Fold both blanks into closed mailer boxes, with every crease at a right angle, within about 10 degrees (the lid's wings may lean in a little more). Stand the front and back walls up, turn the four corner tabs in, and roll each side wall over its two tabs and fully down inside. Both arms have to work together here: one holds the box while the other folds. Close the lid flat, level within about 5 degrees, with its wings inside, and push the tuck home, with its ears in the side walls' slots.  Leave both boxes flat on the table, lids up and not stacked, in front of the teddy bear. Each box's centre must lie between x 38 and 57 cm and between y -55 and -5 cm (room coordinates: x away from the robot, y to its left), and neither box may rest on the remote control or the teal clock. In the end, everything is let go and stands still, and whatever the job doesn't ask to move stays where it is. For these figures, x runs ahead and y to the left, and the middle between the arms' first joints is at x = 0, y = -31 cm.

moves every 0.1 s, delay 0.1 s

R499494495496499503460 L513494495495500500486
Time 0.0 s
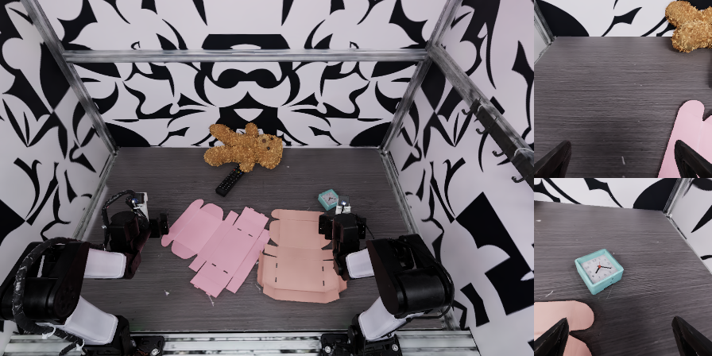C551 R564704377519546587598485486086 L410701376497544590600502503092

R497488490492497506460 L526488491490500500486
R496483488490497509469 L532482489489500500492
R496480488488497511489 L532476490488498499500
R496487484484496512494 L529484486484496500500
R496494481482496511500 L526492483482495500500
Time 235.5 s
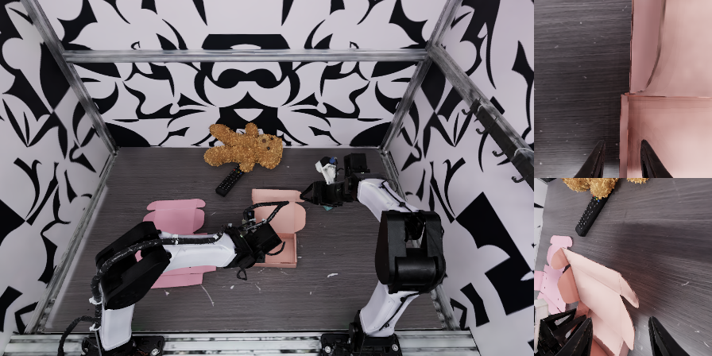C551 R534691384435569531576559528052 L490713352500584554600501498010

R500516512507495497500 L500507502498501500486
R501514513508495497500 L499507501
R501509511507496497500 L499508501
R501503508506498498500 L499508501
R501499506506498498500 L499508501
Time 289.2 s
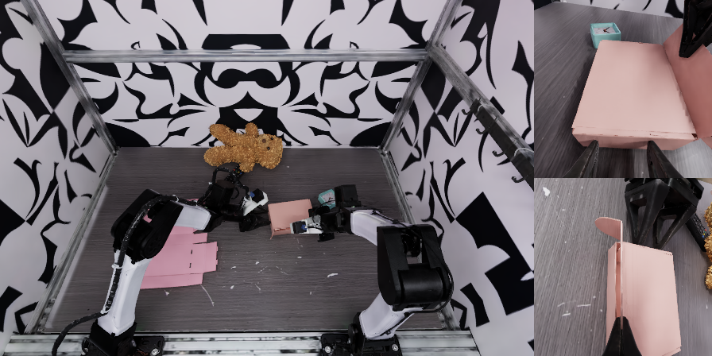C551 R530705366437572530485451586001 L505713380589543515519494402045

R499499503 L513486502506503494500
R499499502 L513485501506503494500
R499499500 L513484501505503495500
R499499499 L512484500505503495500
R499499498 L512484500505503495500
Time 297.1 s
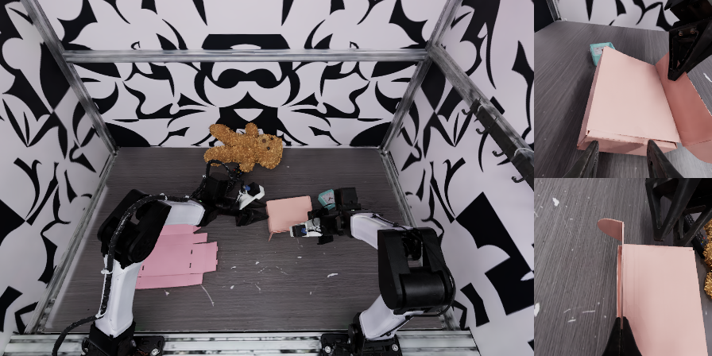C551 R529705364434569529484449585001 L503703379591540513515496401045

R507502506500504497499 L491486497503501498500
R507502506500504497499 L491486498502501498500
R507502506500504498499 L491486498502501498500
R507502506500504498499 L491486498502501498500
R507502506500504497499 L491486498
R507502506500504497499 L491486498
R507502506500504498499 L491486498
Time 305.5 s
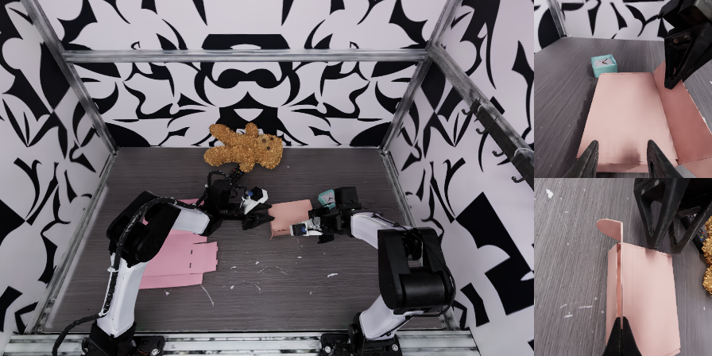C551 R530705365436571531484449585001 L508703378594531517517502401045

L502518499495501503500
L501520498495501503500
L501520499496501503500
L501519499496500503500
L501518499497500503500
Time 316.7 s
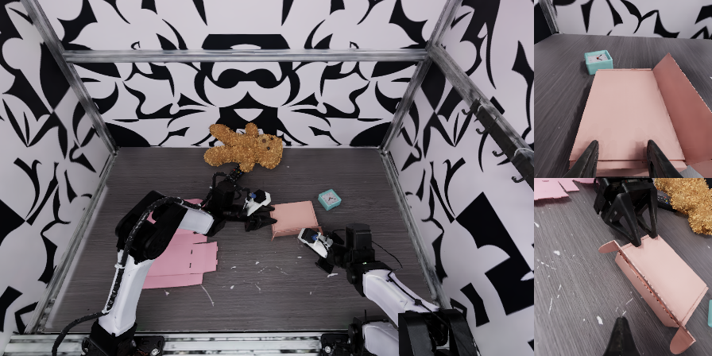C551 R532702348439557555552477582000 L510707378594531513514501401045

R508504519498532511500 L495513499497498503500
R508503520498532511500 L495513499497498503500
R509502520499532511500 L495513499497498503500
R510501520499531510500 L495513499497498503500
R511498520501527508500 L495513499497498503500
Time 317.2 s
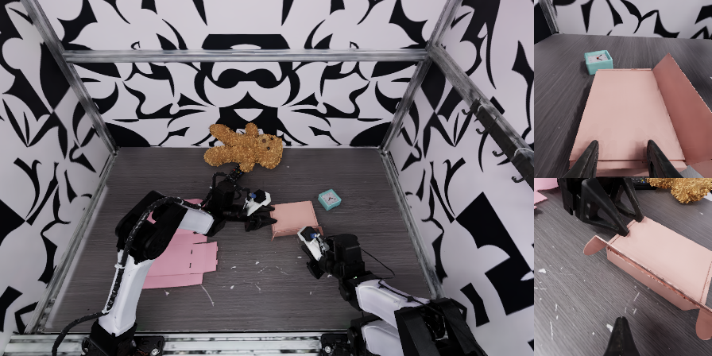C551 R530707349449556565575492566000 L510707378594531513514501401045

R511497520502527508500 L495513499497498503500
R510498518502527509500 L495513499497498503500
R509499515502524508500 L495513499497498503500
R511495515504520505500 L495513499497498503500
R511490516506515503500 L495513499497498503500
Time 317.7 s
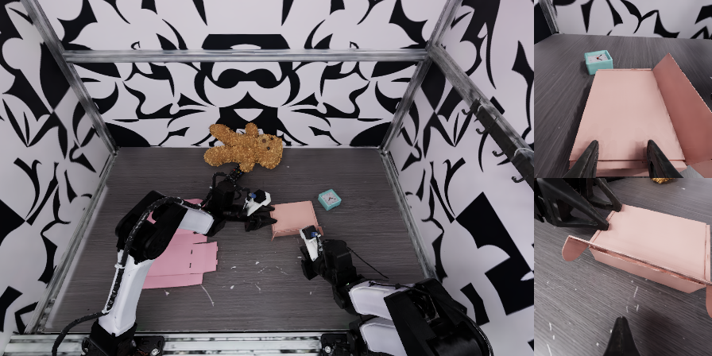C551 R530710350458556571587503549000 L510707378594531513514501401045

R510489515506511501500 L495513499497498503500
R509491513505509500500 L495513499497498503500
R508492511505508499500 L495513499497498503500
R508492511505508499500 L495513499497498503500
R507492511506507499500 L495513499497498503500
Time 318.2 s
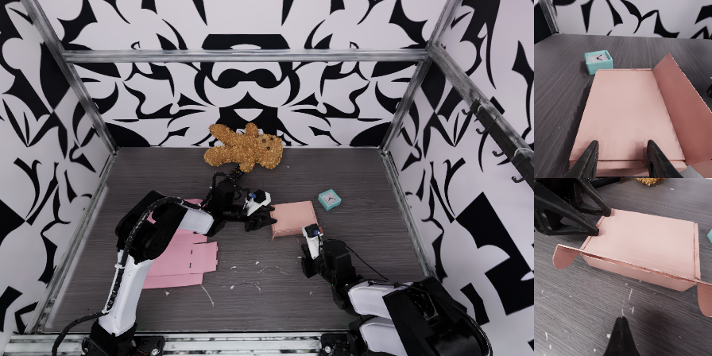C551 R531709351460555573589504546000 L510707378594531513514501401045

R507493511505507499500 L495513499497498503500
R507493511505506499500 L495513499497498503500
R507493511505506499500 L495513499497498503500
R506493511505506499500 L495513499497498503500
R506493510505506499500 L495513499497498503500
R506493510505506499500 L495513499497498503500
R507493511505506499500 L495513499497498503500
R506493511505506499500 L495513499497498503500
R506493510505506499500 L495513499497498503500
R506493510505506499500 L495513499497498503500
R507493511505506499500 L495513499497498503500
R507493511505506499500 L495513499497498503500
R506492511505506499500 L495513499497498503500
R505492510505506499500 L495513499497498503500
R506493510505506499500 L495513499497498503500
R507493511505506499500 L495513499497498503500
R507493511505506499500 L495513499497498503500
R506493510505506499500 L495513499497498503500
R505493510505506499500 L495513499497498503500
R506493510505506499500 L495513499497498503500
R504496516505506499500 L495513499497498503500
R502499522506506498500 L495513499497498503500
R499501528506506499500 L495513499497498503500
R497495534508506500500 L495513499497498503500
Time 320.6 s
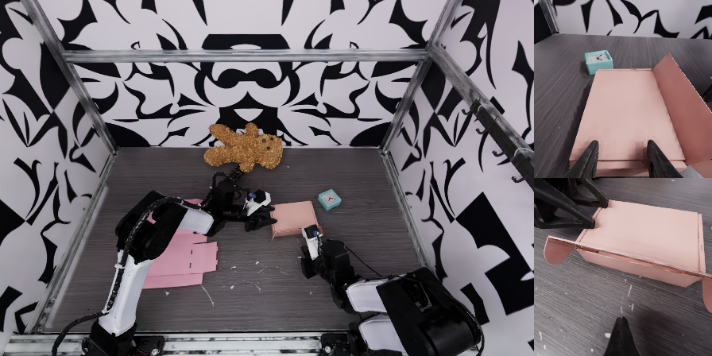C551 R531715351461560570589505545000 L510707378594531513514501401045

R495488539511506501500 L495513499497498503500
R495487538512506501500 L495513499497498503500
R498488531511506500500 L495513499497498503500
R500487526510506500500 L495513499497498503500
R501485524509506500500 L495513499497498503500
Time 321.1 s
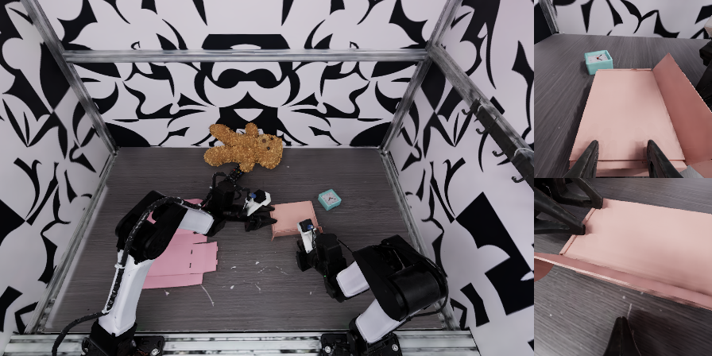C551 R528716358461558572589504545000 L510707378594531513514501401045

R501487524508506499500 L495513499497498503500
R501489523507506499500 L495513499497498503500
R502493521506506499500 L495513499497498503500
R502494520506506498500 L495513499497498503500
R502494520506506498500 L495513499497498503500
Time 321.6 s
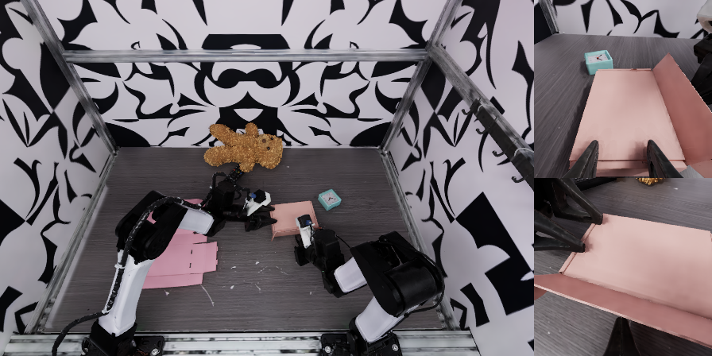C551 R527715362460556573589504545000 L510707378594531513514501401045

R501492521506506499500 L495513499497498503500
R501492521506506499500 L495513499497498503500
R501492521506506499500 L495513499497498503500
R502494518506506498500 L495513499497498503500
R504494515505506498500 L495513499497498503500
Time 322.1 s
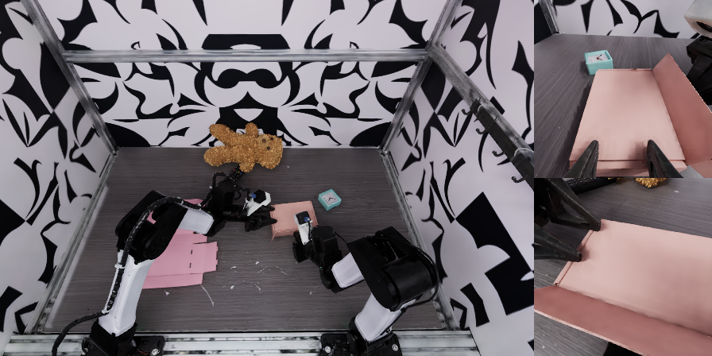C551 R526714365460555573589504545000 L510707378594531513514501401045

R504494514505506498500 L495513499497498503500
R504493514506506499500 L495513499497498503500
R505494514505506499500 L495513499497498503500
R505494513505506498500 L495513499497498503500
R505494514506506498500 L495513499497498503500
R505494514506506498500 L495513499497498503500
R505494514505506498500 L495513499497498503500
R505493514506506499500 L495513499497498503500
R504493514506506499500 L495513499497498503500
R504493514506506499500 L495513499497498503500
R505493514506506499500 L495513499497498503500
R505492514506506499500 L495513499497498503500
R505492514506506499500 L495513499497498503500
R504492514506506499500 L495513499497498503500
R504492514506506499500 L495513499497498503500
R505492514506506499500 L495513499497498503500
R504492514506506499500 L495513499497498503500
R504492514506506499500 L495513499497498503500
R505492514506506499500 L495513499497498503500
R505492514506506499500 L495513499497498503500
R504492514506506499500 L495513499497498503500
R504492514506506499500 L495513499497498503500
R504492514506506499500 L495513499497498503500
R505492514506506499500 L495513499497498503500
R505492514506506499500 L495513499497498503500
R504493512505506499500 L495513499497498503500
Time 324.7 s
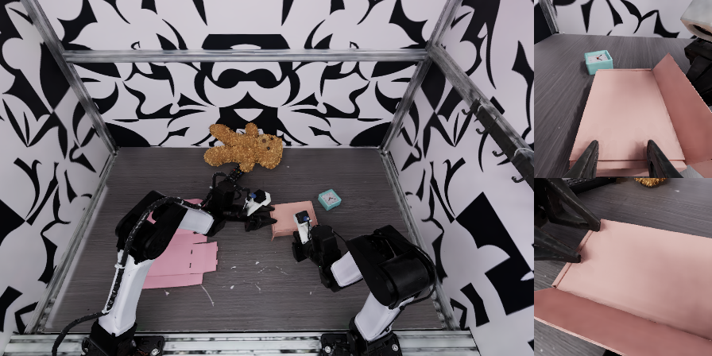C551 R525714365460555573589504545000 L510707378594531513514501401045

R504493512505505499500 L495513499497498503500
R503493512505505499500 L495513499497498503500
R503493511505505499500 L495513499497498503500
R503493511505505499500 L495513499497498503500
R503494511505505499500 L495513499497498503500
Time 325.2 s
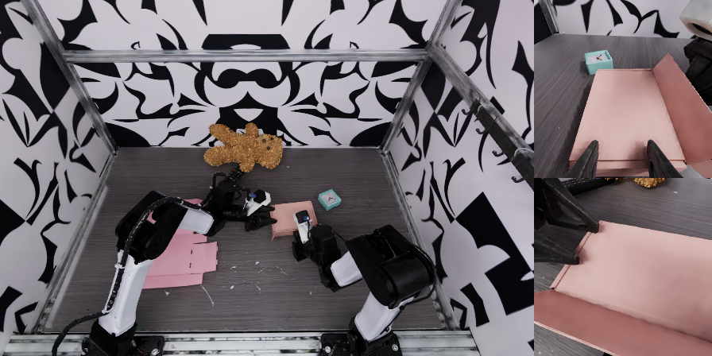C551 R525714365461555574589504545000 L510707378594531513514501401045

R503494511505505499500 L495513499497498503500
R503493511505505499500 L495513499497498503500
R503493511505504499500 L495513499497498503500
R503493511505504500500 L495513499497498503500
R503493511505504500500 L495513499497498503500
R504493513505505499500 L495513499497498503500
R504493514505505499500 L495513499497498503500
R504493515505505499500 L495513499497498503500
R503492515505505499500 L495513499497498503500
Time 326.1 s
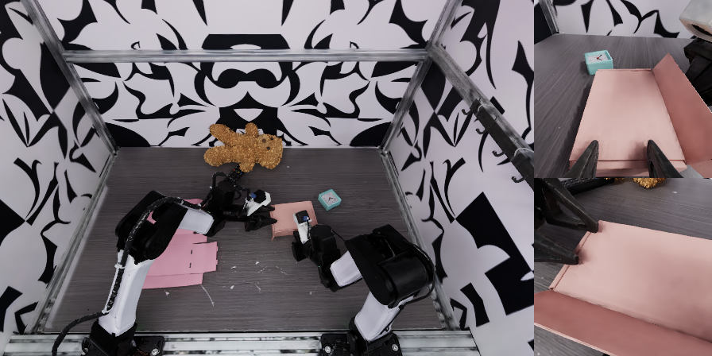C551 R525714366461555574590503544000 L510707378594531514514501401045

R503492516505505499500 L495513499496498503500
R503492516505505499500 L495513498496499503500
R503492516505505499500 L495513498496499503500
R504492516505505499500 L495513498496499503500
R504494514504504499500 L495513498496499503500
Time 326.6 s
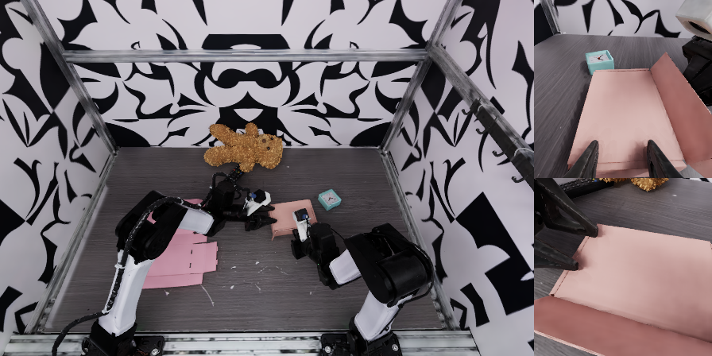C551 R525714367461555574590503544000 L510707379594531514514501401045

R504494514504504499500 L495513498496498503500
R504494513504504499500 L495513498496498503500
R504494513504504499500 L495513498496499503500
R504494512504504499500 L495513498496499503500
R504494512504504499500 L495513498496499503500
R504495512504504499500 L495513498496499503500
R504494512504504499500 L495513498496499503500
R504494512504504499500 L495513498496499503500
R504494512504504499500 L495513498496499503500
R504494512504504499500 L495513498496499503500
R504494512504504499500 L495513498496499503500
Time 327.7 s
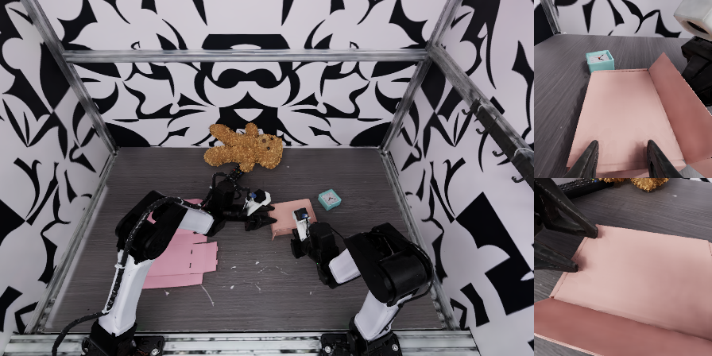C551 R525714368461555574590503544000 L510707379594531515515502401045

R504495511504504499500 L495513498496499503500
R504495508504503499500 L495513498496499503500
R503496506503503500500 L495513497496499503500
R503495505503502500500 L495513497496499503500
R503495505503502500500 L495513497496499503500
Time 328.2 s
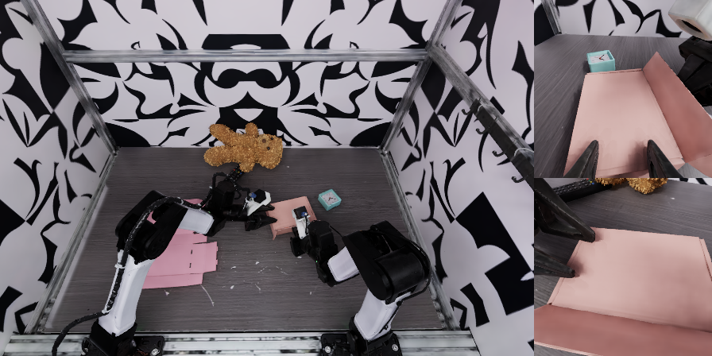C551 R525714369462554575590502543000 L510707379594531515515502401045

R503495504503502500500 L495513497496499503500
R503495504503502500500 L495513497496499503500
R503495504503502500500 L495513497496499503500
R503495504503502500500 L495513497496499503500
R503495505503502500500 L495513497496499503500
R503495504503502500500 L495513497496499503500
R502496504 L495513497496499503500
R502497503 L495513497496499503500
R502497502 L495513497496499503500
R502497502 L495513497496499503500
R502498502 L495513497495499503500
R502498502 L495513497496499503500
R502498502 L495513497496499503500
R502498502 L495513497496499503500
R502498502 L495513497496499503500
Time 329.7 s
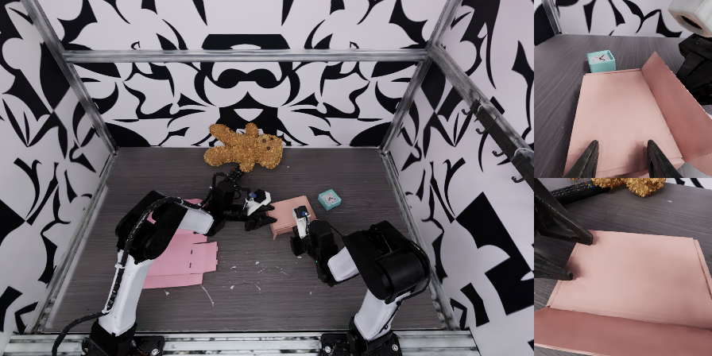C551 R525713370463553576591502543000 L510707379594531515515502401045

R501498502 L495513497495499503500
R501498501 L496513496495499503500
L495513496495499503500
L495513497495499503500
R503497489 L495513496495499503500
R505494479500498500500 L495513497495499503500
R506492469500497500500 L495513497495499503500
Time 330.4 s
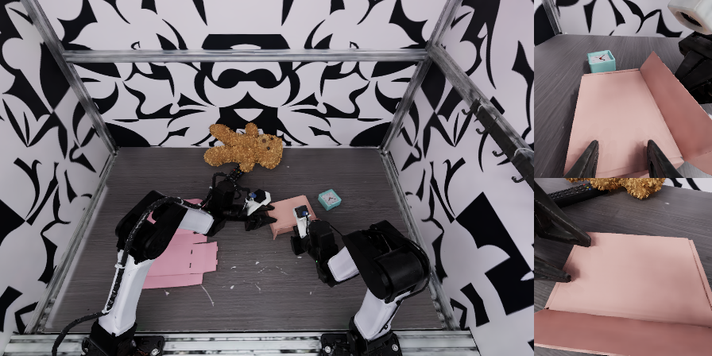C551 R526711368464551578591501542000 L510707379594531515515502401045

R505493464499495500500 L495513496495499503500
R503501470497496499500 L495513497495499503500
R495509474495497498500 L495513497495499503500
R487514478493498497500 L495513496496499503500
R485515478493499497500 L496513496495499503500
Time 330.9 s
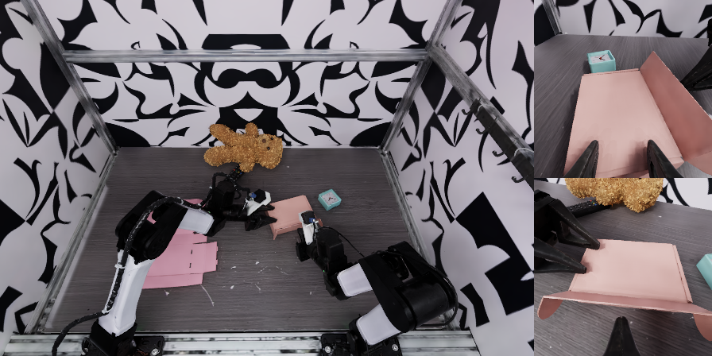C551 R526706363462547580590500543000 L510707379594531515515502401045

R491514482493501498500 L495513497495499503500
R495512485493502499500 L495513496495499503500
R496512486494503499500 L496513496495499503500
R494511485494502499500 L495513496495499503500
R493510485494502499500 L495513496495499503500
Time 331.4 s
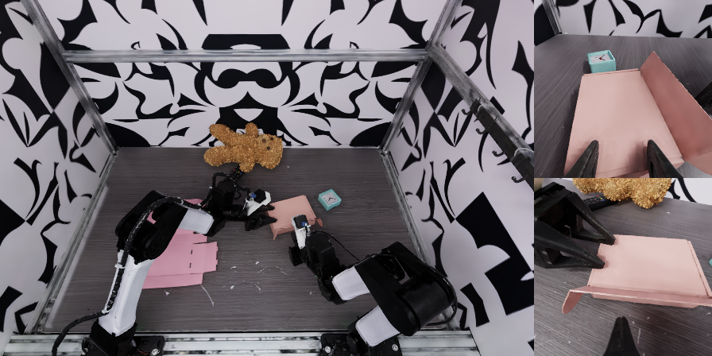C551 R522707360463548580591500542000 L510707379594531515515502401045

R494510486494502499500 L495513496495499503500
R495510487495502498500 L495513496495499503500
R497509489495501498500 L496513496495499503500
R499508491495501498500 L496513496495499503500
R500509492495500499500 L495513496495499503500
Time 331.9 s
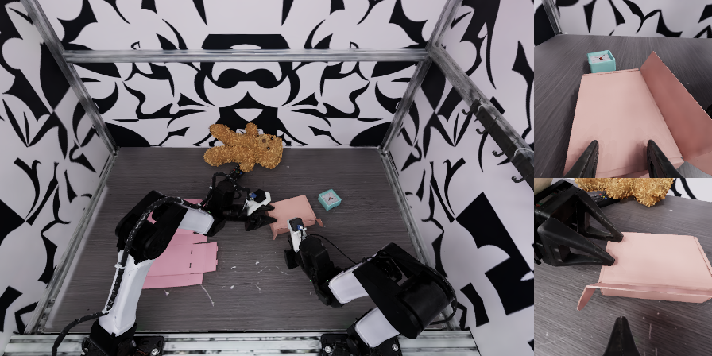C551 R520708358466549580592500539000 L510707379594531515515502401045

R499508492496499499500 L495513496495499503500
R498507492496499499500 L496513496495499503500
R498507492496498499500 L495513496495499503500
R498507492496498499500 L495513496495499503500
R498507492496498499500 L496513496495499503500
R498507492496498499500 L495513496495499503500
R498507492496498499500 L495513496495499503500
R498507492496498499500 L495513496495499503500
R498507492496498499500 L495513496495499503500
R498506492496498499500 L495513496495499503500
R498506493497499499500 L495513496495499503500
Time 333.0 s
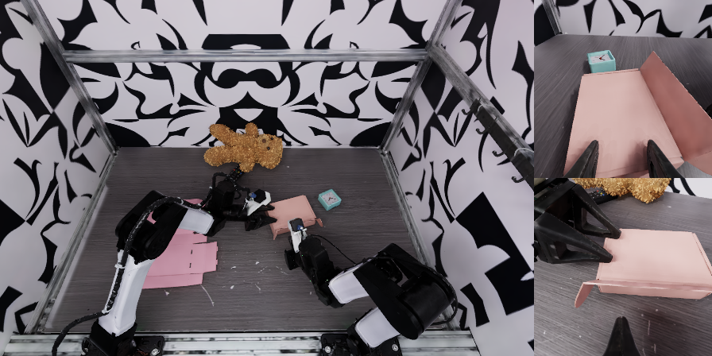C551 R521708357466550580592500539000 L510707379594531515515502401045

R499505495 L496513496495499503500
R500505496 L496513496495499503500
R501504497 L495513496495499503500
R501504497 L495513496495499502500
R501504498 L496513496495499503500
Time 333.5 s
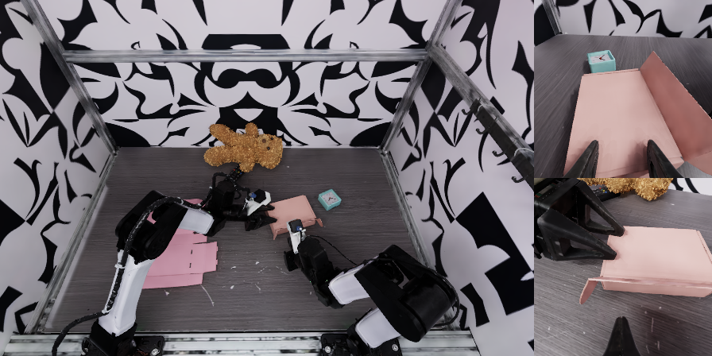C551 R520708356466551579592500540000 L510707379594531515515502401045

R501503498 L495513496495499503500
R501503498 L495513497495499503500
R501503498 L495513496495499503500
R501503498 L495513496495499503500
R501503498 L495513497495499503500
R501503498 L496513496495499503500
R501503498 L495513497495499503500
R501502499 L495513496495499503500
R495498497499501500540 L495513496495499503500
R489494496499503500540 L495513496495499503500
R484490496499505500529 L495513497495499503500
R484486499500507500505 L495513496495499503500
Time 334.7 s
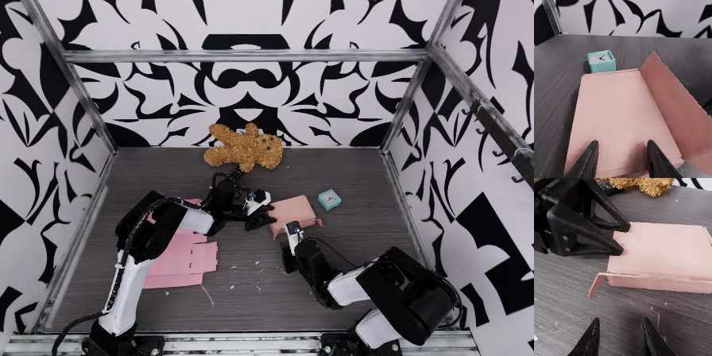C551 R516707354465552578591501540041 L510707379594531515515502401045

R487488500500509499500 L495513496495499503500
R490490499499510499500 L496513496495499503500
R497495500499508498500 L495513497496499503500
R503497501499507499500 L495513496495499503500
R505502506500505499500 L495513496495499503500
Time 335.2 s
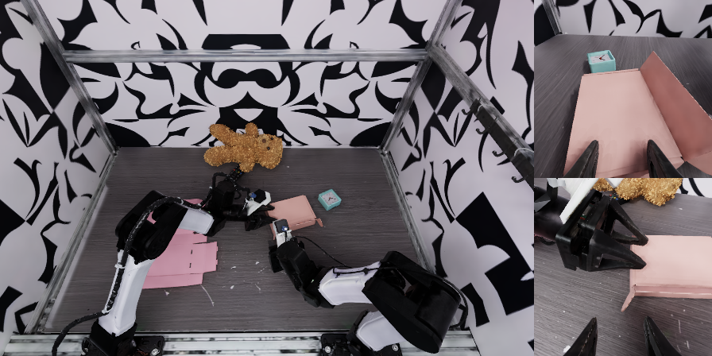C551 R511704353470552580594501535043 L510707379594531515515502401045

R502504511500504499500 L495513496495499503500
R499505515 L495513496495499503500
R496505517 L495513496495499503500
R497503518 L495513496495499503500
R496501517503501502500 L495513496495499503500
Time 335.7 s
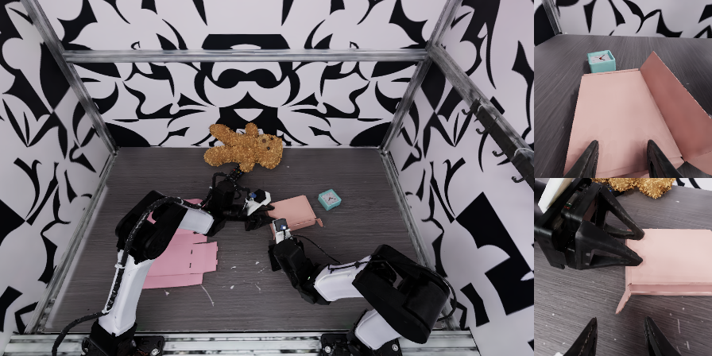C551 R511707356473554579595500532043 L510707379594531515515502401045

R496500516503500502500 L495513497495499503500
R495499515503499502500 L495513497495499503500
R494498515 L495513497495499503500
R494499514 L495513496495499503500
R495499512 L495513496495499503500
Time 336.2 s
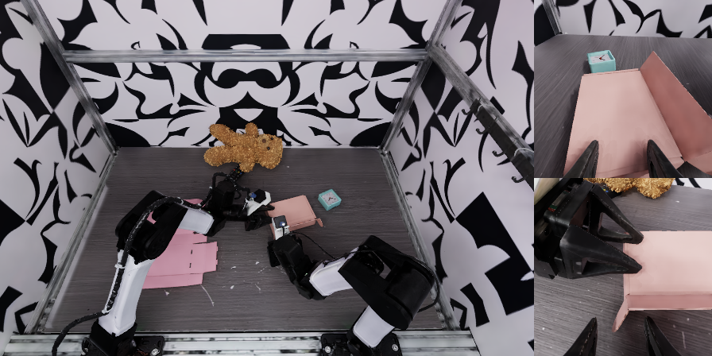C551 R509709360473553580595501532043 L510707379594531515515502401045

R497499509 L495513497495499503500
R498498507 L495513497495499503500
R498498507 L495513496495499503500
R499498506 L495513496495499503500
R499498506 L495513496495499503500
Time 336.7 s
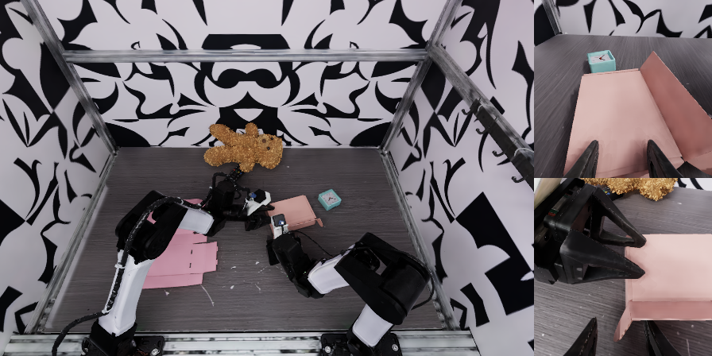C551 R509709360472553580595501532043 L510707379594531515515502401045

R499498506 L495513496495499503500
R499498506 L495513496495499503500
R499498506 L495513497495499503500
R499498506 L496513496495499503500
R499499505 L495513496495499503500
R500500503 L495513497495499503500
L496513496495499503500
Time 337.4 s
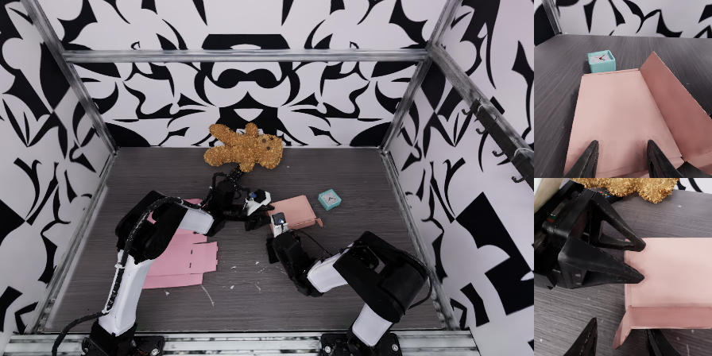C551 R509708362472552581595501532043 L510707379594531515515502401045

L495513496495499503500
L495513497495499503500
L495513496495499503500
R502501500500500499481 L495513496496499503500
R504501500500499499481 L495513497495499503500
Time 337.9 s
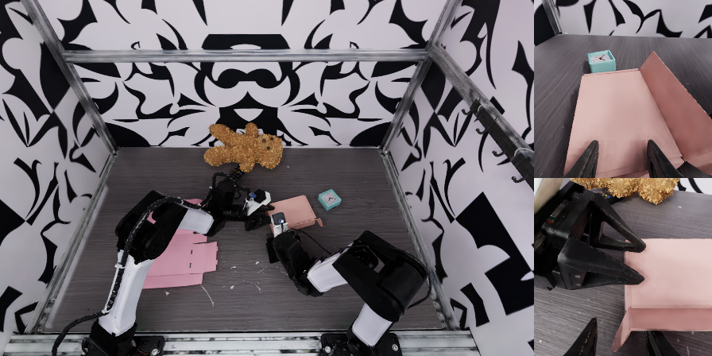C551 R509708362472552581595501533035 L510707379594531515515502401045

R505502499500498498489 L495513496495499503500
R506502498 L495513496495499503500
R504502497 L495513496495499503500
R504502496 L495513496495499503500
R504502496500499499476 L495513497495499503500
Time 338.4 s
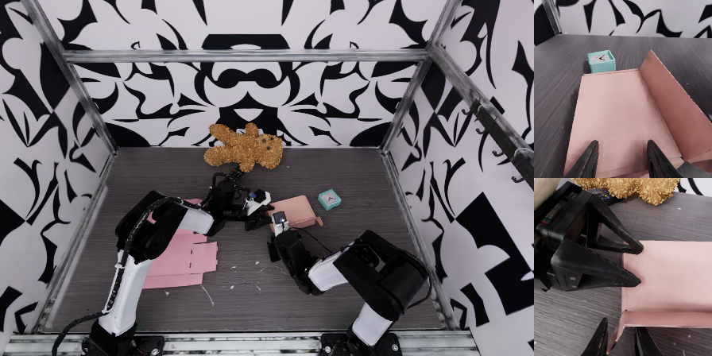C551 R510708363471552581594499534017 L510707379594531515515502401045

R504502496500499499476 L495513497495499503500
R504503495499499499491 L495513496496499503500
R501502495 L496513496495499503500
R501502495 L496513496496499503500
R502502495 L496513496496499503500
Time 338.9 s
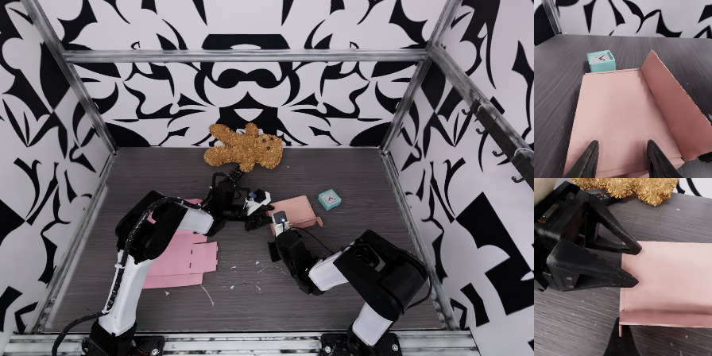C551 R510708363472552581594499534000 L510707379594531515515502401045

R502502495 L496513496495499503500
R502502495 L496513496495500502500
R502502495 L496513496495500502500
R502502495 L496513496496499503500
R502502495 L496513497496499503500
R502502495 L496513497496499503500
R502503496 L496513496495499503500
R501503497 L495513497496499503500
R501503498 L495513497496499503500
R501503498 L495513497496499503500
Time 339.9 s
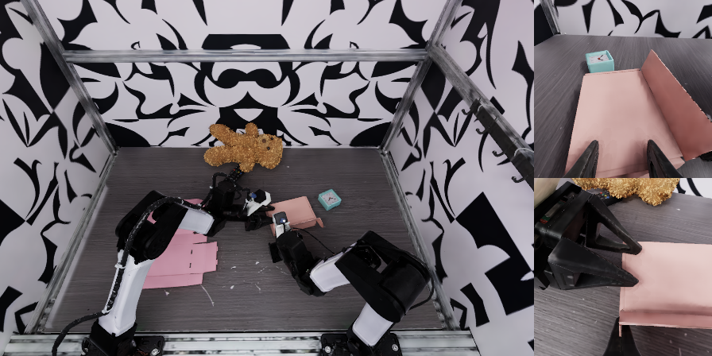C551 R511708362471552581594499535000 L510707378594531514514502401045

R501503498 L495513497496499503500
R501503498 L495513498496499503500
R501503498 L495513497496499503500
R501502498 L495513497496499503500
R501502498 L495513497496499503500
R501503498 L495513498496499503500
R501503498 L495513498496499503500
R501502498 L495513498496499503500
R501502498 L495513497496499503500
R501503498 L495513497496499503500
R500503499 L495513498496499503500
R500503499 L495513498496499503500
R500503499 L495513498496499503500
R500503499 L495513497496499503500
R500503499 L495513497496499503500
R501502499 L495513497496499503500
R501502499 L495513498496499503500
R501502499 L495513498496499503500
R500502499 L495513497496499503500
R500502499500500500530 L496513497496499503500
R501502499500500500530 L495513497496499503500
R501501500500501500520 L495513498496499503500
R499498502 L495513498496499503500
R498497503 L495513498496499503500
R499496504 L495513497496499503500
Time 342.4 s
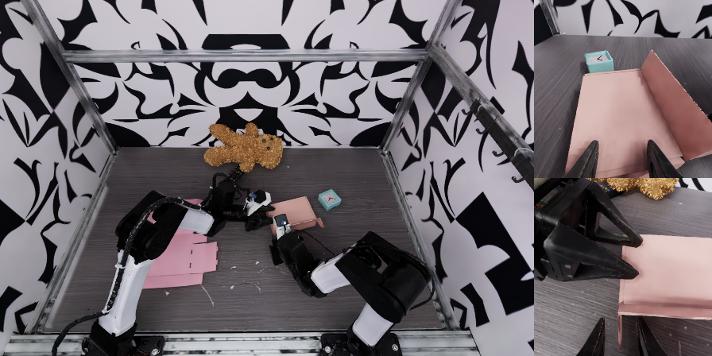C551 R511710361471554579594498535029 L510707378594531514514502401045

R499496505 L495513498496499503500
R499496504 L495513497496499503500
R500492499 L495513497496499503500
R502489493 L495513497496499503500
R504485488 L495513498496499503500
R504482486502502502500 L495513498496499503500
R506483487502503501500 L495513497496499503500
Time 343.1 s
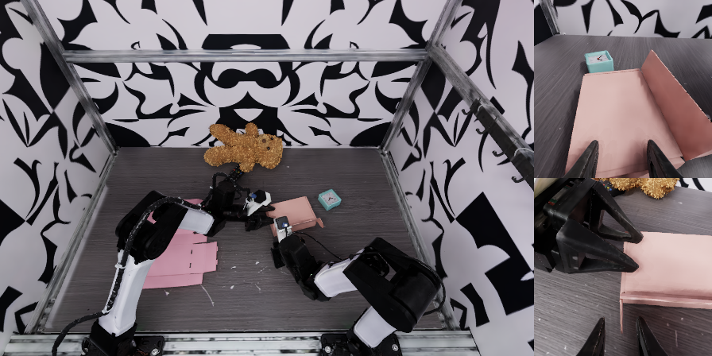C551 R512707357469553579593499537029 L510707378594531514514502401045

R507486486501503501500 L496513497496499503500
R506492491501503500500 L496513497496499503500
R505495497501503500500 L495513498496499503500
R503498502501504500500 L495513498496499503500
R502497503501504500500 L495513498496499503500
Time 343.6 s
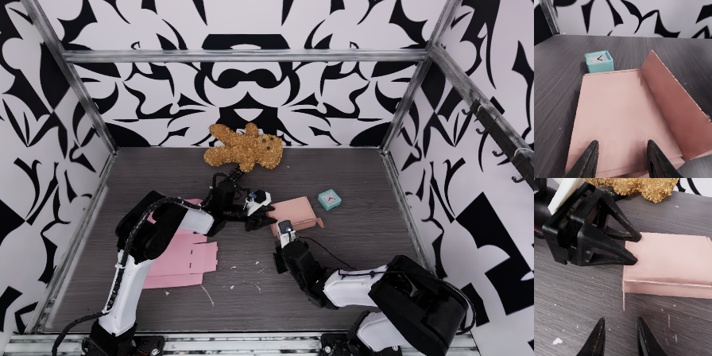C551 R514705353469553579593499537029 L510707378594531514514502401045

R501496503502503501500 L495513498496499503500
R500495503502503501500 L495513498496499503500
R499494504502503502500 L495513498496499503500
R499494504502503502500 L496513497496499503500
R499494504502503502500 L495513497496499503500
